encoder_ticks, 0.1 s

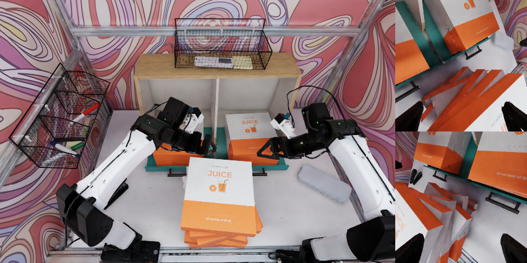R joints 9 83 85 -74 -37 -6, 279 -160 254, 17 63 -76, 39 -75 -54, 92. L joints -29 83 86 -58 22 -18, 285 71 263, 28 -59 -76, -38 -79 48, 93. Camera -140 57 870, 63 4 -78, 6 -100 0
2153,2989,3017,1207,1629,1984,92,1714,2995,3029,1383,2304,1844,93

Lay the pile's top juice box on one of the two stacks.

2218,2920,2969,1214,1631,2079,92,1714,2920,2987,1314,2256,1862,92
